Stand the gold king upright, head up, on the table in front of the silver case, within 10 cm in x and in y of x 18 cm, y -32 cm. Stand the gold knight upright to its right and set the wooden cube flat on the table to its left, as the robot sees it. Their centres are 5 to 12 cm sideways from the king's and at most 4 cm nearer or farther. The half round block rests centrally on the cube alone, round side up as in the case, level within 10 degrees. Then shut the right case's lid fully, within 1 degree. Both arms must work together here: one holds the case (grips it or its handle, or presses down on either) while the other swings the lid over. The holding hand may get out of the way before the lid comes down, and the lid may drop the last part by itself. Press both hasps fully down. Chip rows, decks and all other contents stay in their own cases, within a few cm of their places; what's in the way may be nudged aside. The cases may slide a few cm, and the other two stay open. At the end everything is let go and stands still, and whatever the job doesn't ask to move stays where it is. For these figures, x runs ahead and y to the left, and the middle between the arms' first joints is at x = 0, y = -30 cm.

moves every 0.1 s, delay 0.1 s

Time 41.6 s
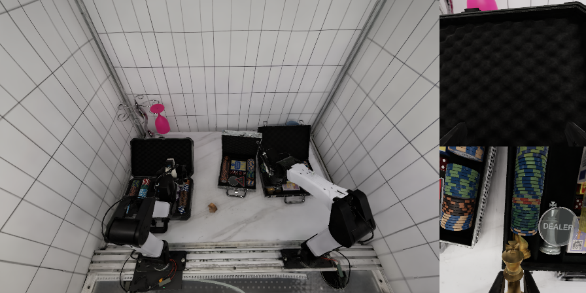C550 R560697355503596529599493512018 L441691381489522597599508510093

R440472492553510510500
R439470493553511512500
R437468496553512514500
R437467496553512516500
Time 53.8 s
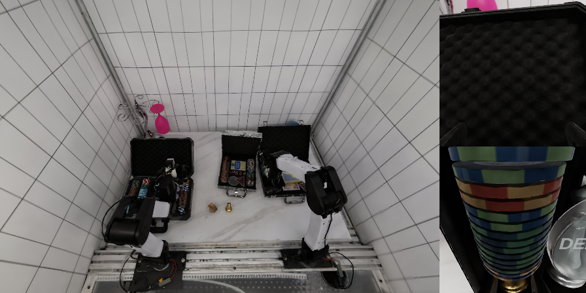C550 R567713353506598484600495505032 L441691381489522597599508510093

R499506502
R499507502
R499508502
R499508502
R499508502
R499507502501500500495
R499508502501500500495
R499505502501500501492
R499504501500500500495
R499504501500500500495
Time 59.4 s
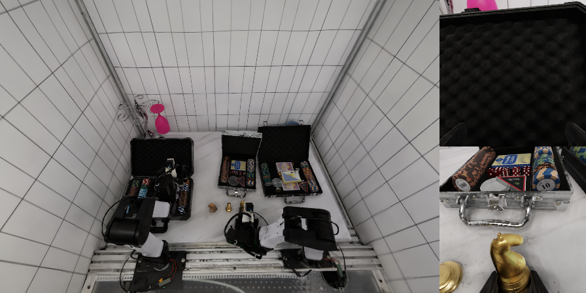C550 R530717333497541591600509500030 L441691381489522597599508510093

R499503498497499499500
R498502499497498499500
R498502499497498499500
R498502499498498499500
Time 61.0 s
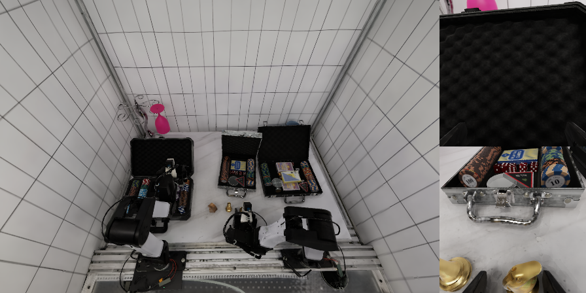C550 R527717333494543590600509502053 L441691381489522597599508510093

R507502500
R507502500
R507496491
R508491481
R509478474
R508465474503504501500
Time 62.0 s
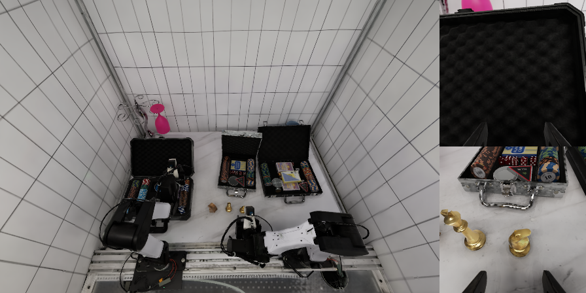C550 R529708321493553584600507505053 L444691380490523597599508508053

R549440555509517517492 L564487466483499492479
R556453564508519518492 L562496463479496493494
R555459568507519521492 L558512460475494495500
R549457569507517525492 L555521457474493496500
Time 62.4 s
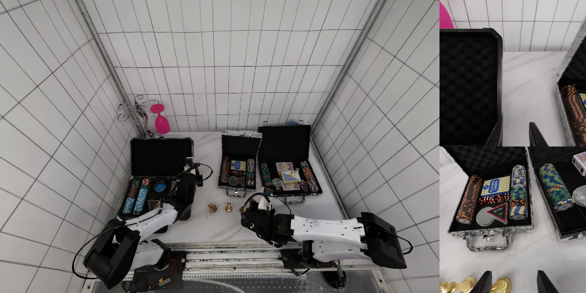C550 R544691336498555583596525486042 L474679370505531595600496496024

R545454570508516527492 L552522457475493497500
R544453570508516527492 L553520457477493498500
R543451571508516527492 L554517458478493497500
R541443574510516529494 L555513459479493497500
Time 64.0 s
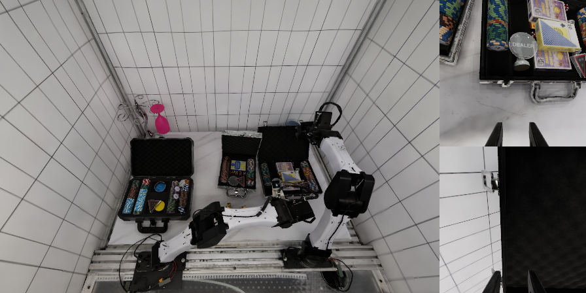C550 R602664416487563576507577437026 L568696335521572566596472500024

R517491523507510495500 L493520511500498505500
R517480518509510494500 L494512508500498503500
R517475516510509493500 L494511504500499504500
R517474516510509492500 L494512501500500505500
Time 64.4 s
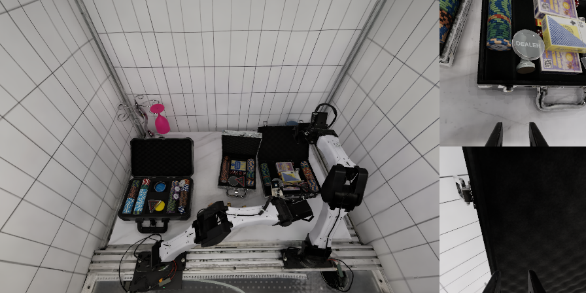C550 R602671420485567573502574432026 L569701338519573566596473502024

R517474516510509492500 L493512501500500505500
R518476515510509492500 L493512501500500506500
R517480514509509493500 L493512501500500506500
R516486511507508493500 L493510501500500505500
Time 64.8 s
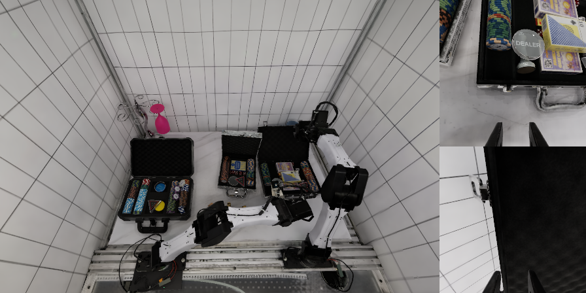C550 R602668422486564575502576435026 L569702338518573566596474502024

R514490508505507494500 L494506501500500504500
R511494505503505495500 L495501501
R508498502501504497500 L497499502
R504500501 L498499502
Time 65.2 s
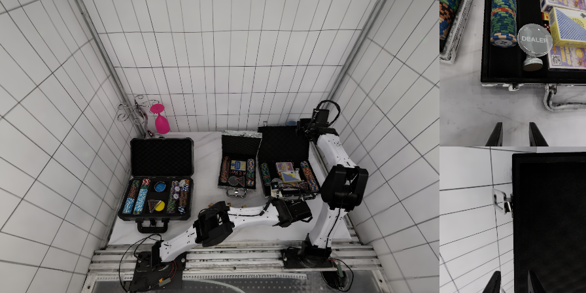C550 R605665424493561579502579439026 L568704338516574566597476502024

R502501500 L499498501
L500498501
R499503499 L500498500
R498503499 L501498500
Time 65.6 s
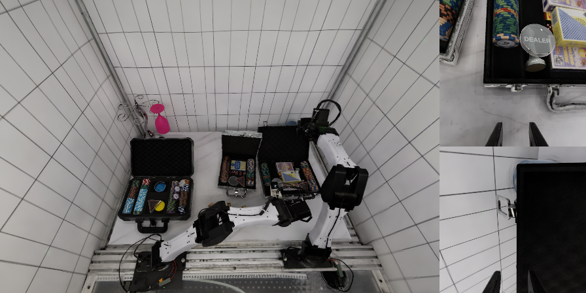C550 R606664425496560580502580440026 L567705338515574566597478502024

R498503499 L501498500
R498503499 L501498500
R499502498
R499502498 L501498500
R499502498
R499502498
R499507505 L503504506
R499512511 L505509513
R499516518 L507515519
R498517522 L510519524
R498511520 L510518521
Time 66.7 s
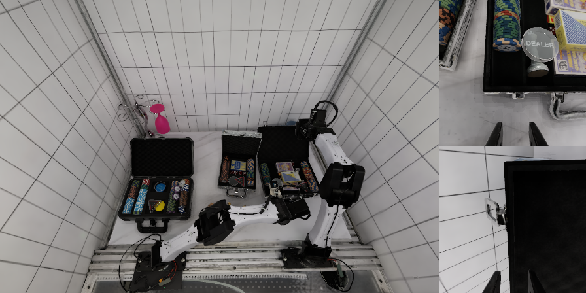C550 R606669427495562578502578438026 L567706341514574566598479503024

R499504518 L511514516499501497500
R500499516504500499500 L512510511499502497500
R501499516504500499500 L513508509499502496500
R501498512503500499500 L512506505499502496500
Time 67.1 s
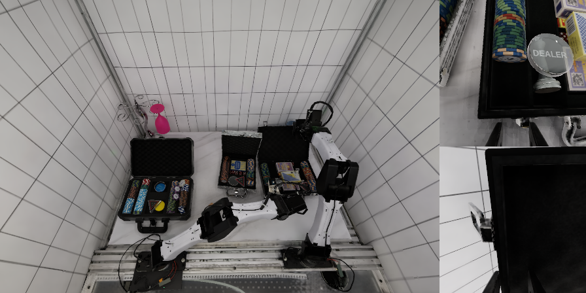C550 R605674432494563577502577437026 L568712347512573567598480504024

R501496509503500499500 L508507503498502497500
R501494506503500499495 L507505501498501497495
R501493504503500499495 L506504501498501497495
R501494504503500499494 L506504501498501498494
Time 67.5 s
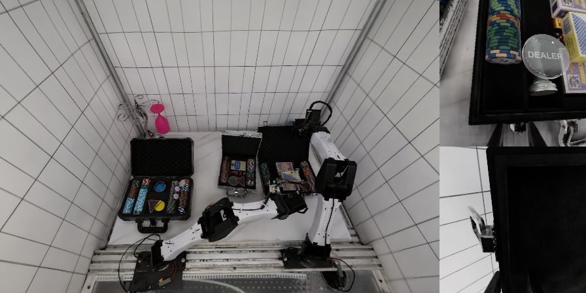C550 R605675434494563577502578437023 L569712348514573567598479503021

R501495504503500499494 L505504501498501498494
R501495504502500499494 L505503501498501498494
R501496503502500499494 L504501501499501498494
R501497502501500500494 L503499501500500499495
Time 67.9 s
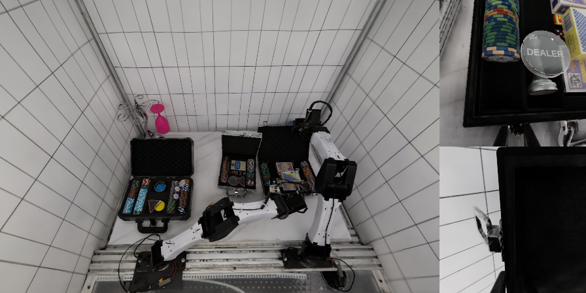C550 R605674435494562578502579438015 L570714348515574566598478503014

R500500500500500500495 L502499501500500499495
R501501500500500500495 L502499501500500499495
R500501500500500500495 L502499501500500498507
R500501500500500500495 L503499501
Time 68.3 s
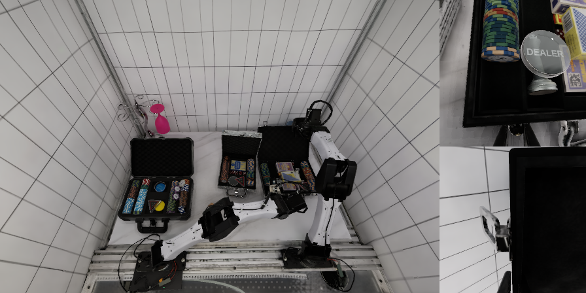C550 R605673435494561579502579439007 L570714348514574566598479503014

L502499501
L502499501
L502499501
R500500500500500500507 L502499501
L502499501
L502499501
L502499501
L502499501
L502499501
L502499501
L502499501
L502499501
L502499501
L502499501
L502499501
L502499501
R501494493505500500500 L502502501
R501488485511500500500 L502504501
R502479469520500501500 L502504500
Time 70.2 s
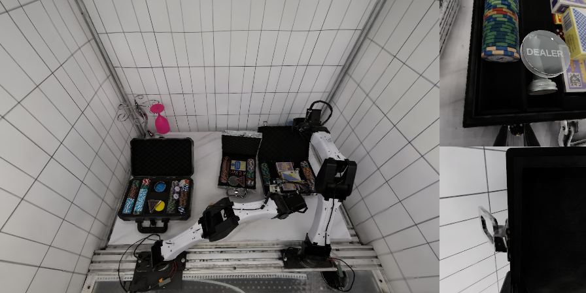C550 R605673435495559580503581441004 L570714348515574566598479502014

R502471455527500501500 L502504500
R501471447531500502500 L502504500
R500475445532499502500 L502504500
R501482445533498502500 L502504500
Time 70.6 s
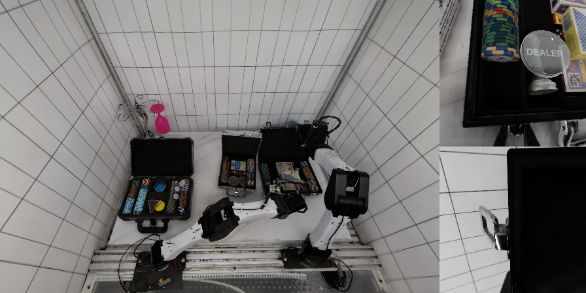C550 R605666424496537593502593463003 L570714348515574566598479502014

R501486444533498502500 L502504500
R501492443530497502500 L502504500
R501497442527497502500 L502504500
R501504441516498501514 L502504500
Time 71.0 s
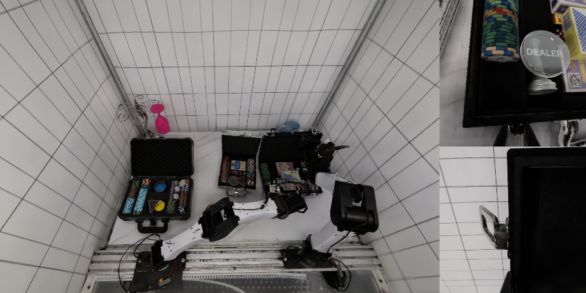C550 R606661406496503600500600497003 L570714348515574566598478502014

R501509440507498501506 L502504500
R501515442497498501500 L502504500
R501517445492498501500 L502504500
R500519454486498501519 L502502500500500499514
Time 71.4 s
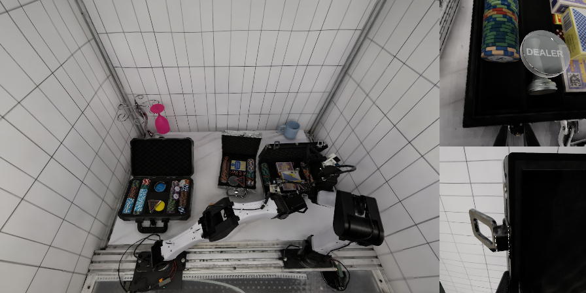C550 R608664386496490599500599510009 L570714348515574566598478502014

R498519461482498500519 L501499500500500499514
R498522466477498500530 L498491493500500500510
R498530465473497500519 L492485486
R498543464467497499523 L487466473
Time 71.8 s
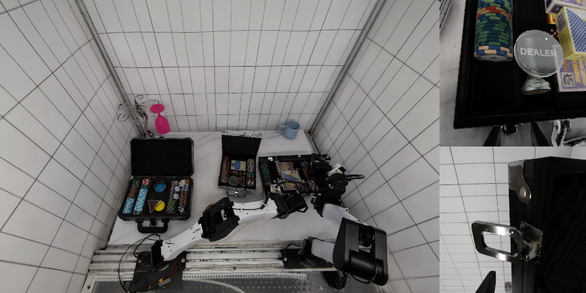C550 R608666375496503600500600497036 L572713348517573566597475502027

R498557465460497500513 L482448460
R497566470457498500514 L479434455
R496570473455498500507 L478429455
R497567477457498500506 L476443466502497504500
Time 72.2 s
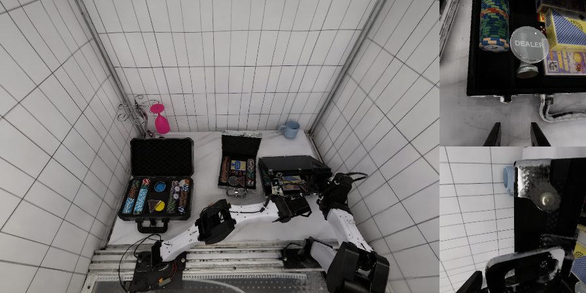C550 R609679366496537593501593463063 L571704340520574564596473501027

R498560480459499499500 L474459478502496506500
R498548484467499499500 L475474489502496507500
R498537486474499498500 L475481494502496507500
R499526483483499498500 L479481494503497506500
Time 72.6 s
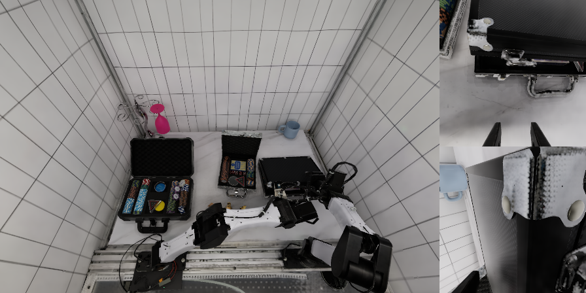C550 R609696362495568573502573432067 L571696333521574564596473500027

R500517481490499499500 L481480495503497505500
R500501479495500499500 L482479495504497504500
R500491476 L483479495504498504500
R499485475498497498500 L485480497503498504500
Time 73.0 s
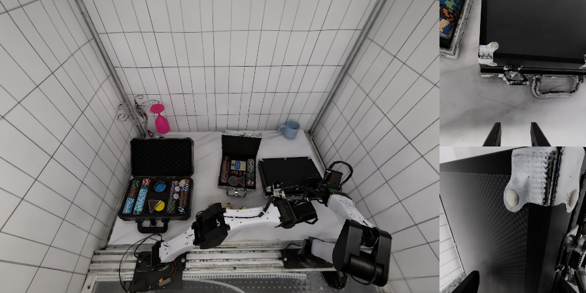C550 R608702359495577563503564423067 L569696333519575564597474502027

R499483476498494496500 L487487497502499504500
R498482479498486490495 L491498496501500505500
R497480479497480486495 L494505497500500504500
R500485484497472480494 L496507498499500503500
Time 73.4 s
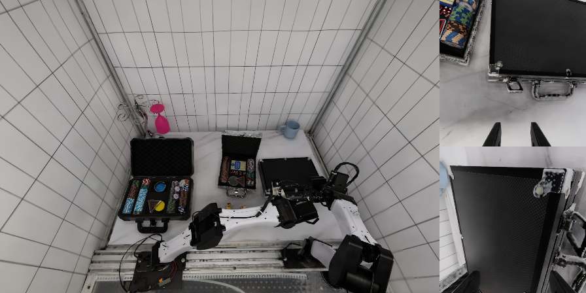C550 R610696353498577564513564424064 L566689333517573567597475503027

R503493487496467476494 L498506500
R507504490495458470494 L499505500
R510509491494451465494 L500505500
R512509494494447463494 L503508507499500501495
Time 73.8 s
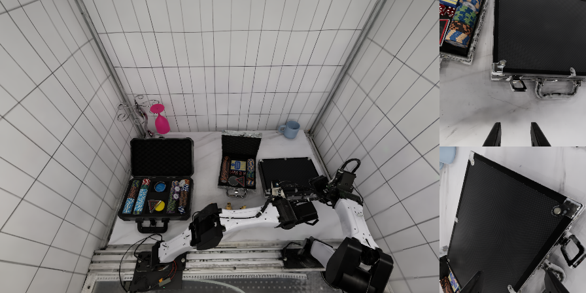C550 R613694352499578563551555433056 L565689333516573567597477503027

R511506496495445462494 L506510515499500501495
R509504497497449465494 L510514523499501501494
R507504496497453468494 L512520533499501501495
R505503495497461474494 L513527536499502502500
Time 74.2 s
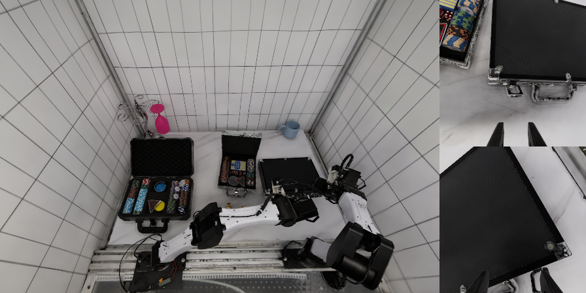C550 R619696352499581559588529462049 L566688335516572567597475504022

R504502496498466479494 L516528535498503502500
R502501495498475485494 L517524527498503501500
R500500495498481490494 L517519520498504500500
R497499495498488495494 L512515510498504501500
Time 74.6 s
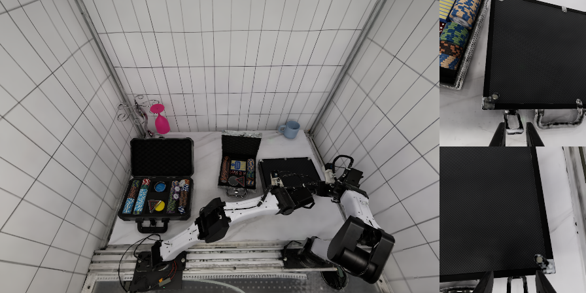C550 R622698352500582557600503496039 L568693347514572568597476506019

R497498495499493498494 L510513505498504501500
R496499494499496501494 L508513502498503501500
R496500494498498502494 L506514502498503501500
R496500494498499503494 L505516501498503502500
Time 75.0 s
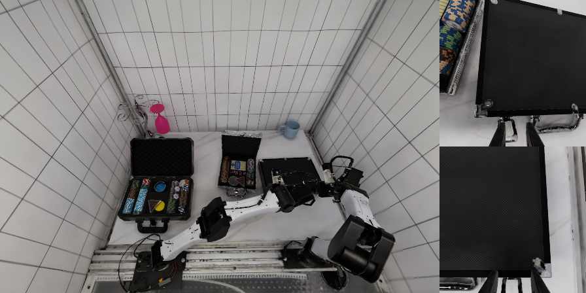C550 R622698353500582557600497504031 L569693349515572568597475505019

R496500494498500504494 L505516501498503502500
R496499494499500504494 L504515502498502502500
R496499496499500503494 L504510502
R496499498500499502495 L503502502
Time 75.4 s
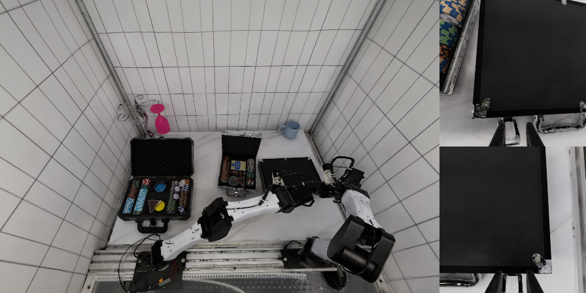C550 R622698352499583556600499504022 L570697348514574566598478503019

R497498500 L502495501
R498497501 L501494500
R500497501 L500494500
R500498501 L500495500
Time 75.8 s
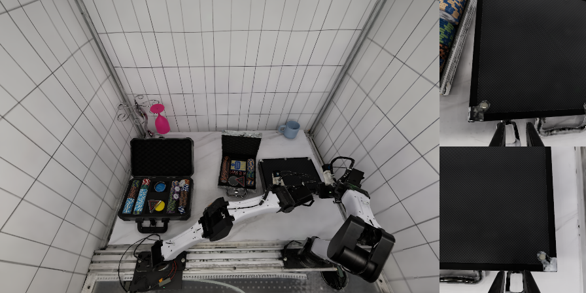C550 R621698351497583555600500504019 L571699349515574565598479503019

L500495500
L500495500
L500495500
L500495500
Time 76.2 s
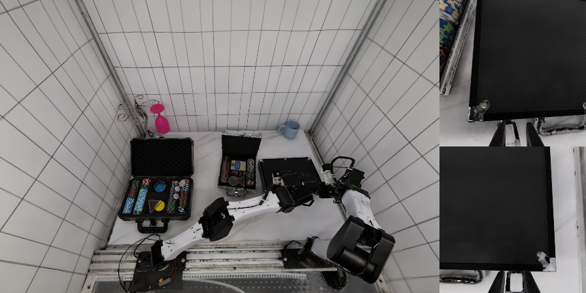C550 R621697351497583556600500505019 L571698349515574565598478503019

L500496500
R501508498 L501503497
R502515495500501499500 L502510494501500498500
R501520488 L501516488
R501523479 L500518483
R501522477 L503513481502499497500
R501521479 L506509479502499496500
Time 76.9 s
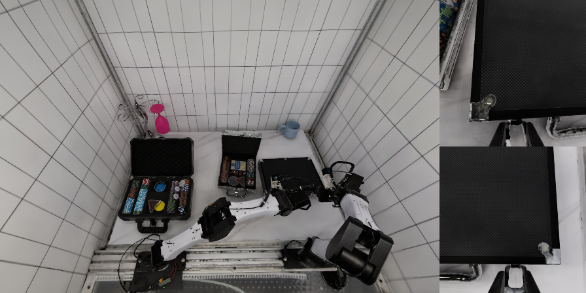C550 R622701348498583555600500504019 L569705348513575565598481502019

R499524484 L506511482502499496500
R498527487 L503515488501498497500
R498526494 L499516498501498498500
R499525500 L498514504501498498500
